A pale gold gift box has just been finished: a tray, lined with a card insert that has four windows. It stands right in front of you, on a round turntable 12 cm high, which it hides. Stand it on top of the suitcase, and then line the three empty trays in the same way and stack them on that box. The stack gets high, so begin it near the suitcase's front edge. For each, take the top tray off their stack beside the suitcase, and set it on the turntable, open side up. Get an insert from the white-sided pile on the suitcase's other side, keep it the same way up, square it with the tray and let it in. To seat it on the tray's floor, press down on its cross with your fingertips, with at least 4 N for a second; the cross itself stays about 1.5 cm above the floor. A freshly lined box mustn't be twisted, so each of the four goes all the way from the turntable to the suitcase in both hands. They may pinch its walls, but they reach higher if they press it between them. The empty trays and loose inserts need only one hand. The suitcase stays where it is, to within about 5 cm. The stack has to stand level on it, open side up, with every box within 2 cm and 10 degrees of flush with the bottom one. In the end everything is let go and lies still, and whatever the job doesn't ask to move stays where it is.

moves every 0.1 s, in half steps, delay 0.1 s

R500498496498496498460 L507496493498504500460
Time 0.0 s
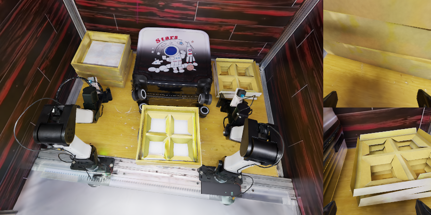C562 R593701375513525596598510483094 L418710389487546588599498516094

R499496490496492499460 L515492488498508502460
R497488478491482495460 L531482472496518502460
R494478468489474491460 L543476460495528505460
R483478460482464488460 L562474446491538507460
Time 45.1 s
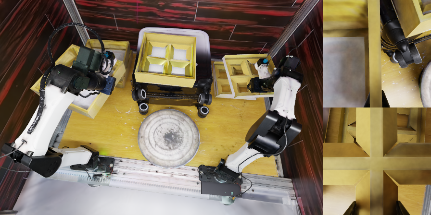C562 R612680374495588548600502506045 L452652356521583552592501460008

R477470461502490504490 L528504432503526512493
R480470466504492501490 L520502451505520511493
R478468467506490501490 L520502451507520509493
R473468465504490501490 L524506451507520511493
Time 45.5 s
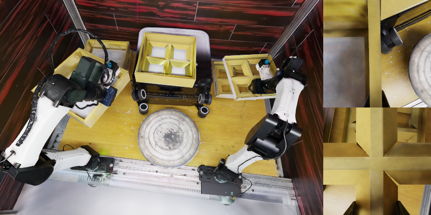C562 R612677371494587548600502509045 L456651344527583549587502450008

R473470461504490501490 L530508438505524511493
R475476465504492501490 L525504457507520509493
R473476465504490501490 L523506459507518509493
R473478463502490502490 L527508454507520509493
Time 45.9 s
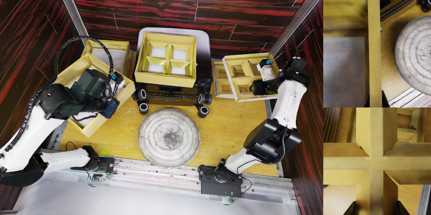C562 R610673367494587549599501511045 L460651332532583545581501441008

R471476459502488502490 L535510439507526509493
R471480465502490502490 L527508458509518507493
R469480464502490502490 L527508460509516507493
R467482462502488502490 L533510458511518507493
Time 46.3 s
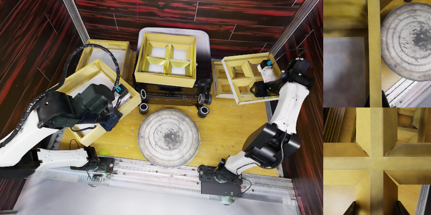C562 R609670364493586550599500514045 L464651321537584540572501431008

R466484458502488502490 L543510442511526507493
R471486463502490502490 L535508461511518505493
R469486464502488502490 L536510463513516504493
R467486462502488502490 L541512461515520504493
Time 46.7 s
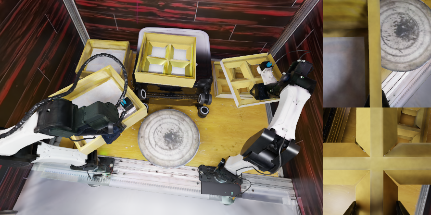C562 R607668360492586550598499517045 L469652310543584535563500422008

R463486458500486502490 L553514443515528504493
R465488464500488502490 L546512462514520502493
R465490464500488502490 L554516465514520502493
R465490460502488502490 L563518460516524500493
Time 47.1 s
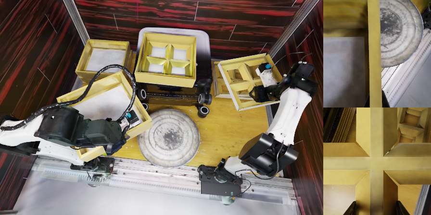C562 R604666356490586550598499521045 L473653300546584529552501415008

R460490457502486502490 L576518446516532498493
R465490464502490502490 L565512460514526496493
R464492466502488502490 L572518467513526494493
R463494464500488502490 L578524466513532492493
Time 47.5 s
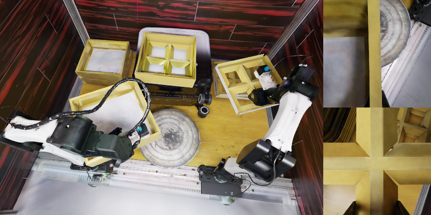C562 R601664352489586550597497525045 L480656293548585524542503409008

R459496459500486502490 L587534457513540494493
R456492457500484502490 L597546454509546495493
R454494455500484502490 L601552457507548493493
R454494457500484502490 L602554461505550491493
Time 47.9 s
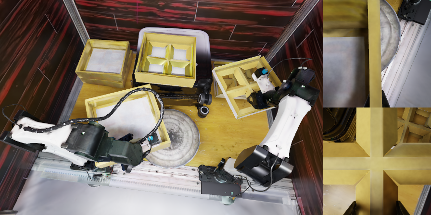C562 R598662347488586550595496530045 L489664288550585518528504404008

R461500465500488502490 L583536471505540491493
R462500467500486502490 L582538478505540489493
R458500467500486502490 L585546483502542488493
R453498464500484502490 L589562489503544490493
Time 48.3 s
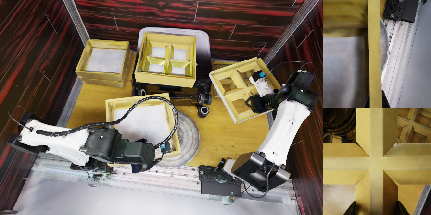C562 R595662343487586549594495533045 L497671286552585509515501401008

R458498469500486502490 L577550486505540489493
R458498469500486502490 L573544485504540487493
R456502471499484504490 L567536488504536485493
R456504471499484504490 L564540494504534485493
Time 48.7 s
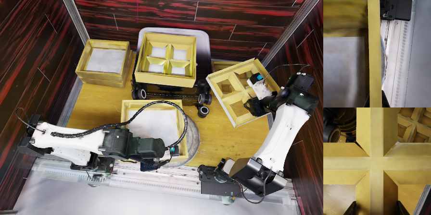C562 R592660340487586549593493537045 L504680286552585501503499400008

R458502473500486504490 L558540495504530487493
R465504478500488504490 L547526492506526487493
R467504480500490504490 L541520491506522487493
R470504484499490504490 L535520492508520487493
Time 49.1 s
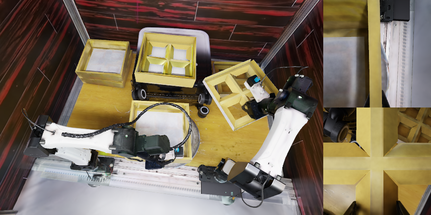C562 R590660338486586549592493539045 L507684287553585496497497400008

R470504484499490504490 L532524494509516491493
R470504484500490504490 L530526496509516491493
R472502483500490504490 L530524496509514491493
R474502485500492504490 L528526497509514491493
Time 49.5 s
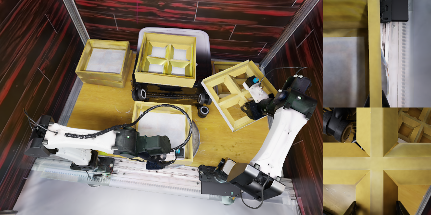C562 R588660337485586548591493541045 L508687287554584495495497400008

R476504489500492504490 L528526497507514491493
R477504491500492504490 L528520497507514491493
R477504491500494504490 L526514495507512491493
R479504491500494504490 L521514493507512493493
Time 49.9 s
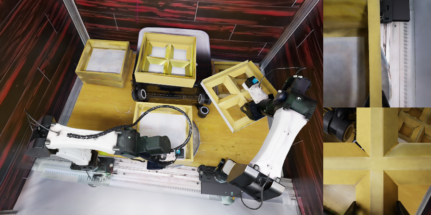C562 R588660337484586548590493542045 L509689287555584495495498400008

R483502490500494504490 L521514493507512495493
R489500493 L519512494507512495493
R494502497 L519512494507512495493
L515510494507510495493
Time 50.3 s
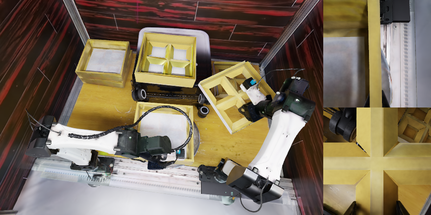C562 R585660336482586548590494544045 L510690287555583495493499400008

L511506495505508495493
L508502497504504498493
L506498497
L504496498
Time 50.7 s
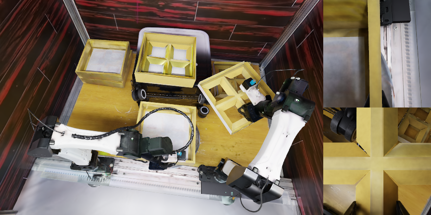C562 R585660335481586548589495544045 L511691287556583495490501401008

L502496500
L502496502
L502496502
L502496502
L502496502
L502496502
L502496500
L502496500
L502496500
L502496502
L502496502
L502496502
hold
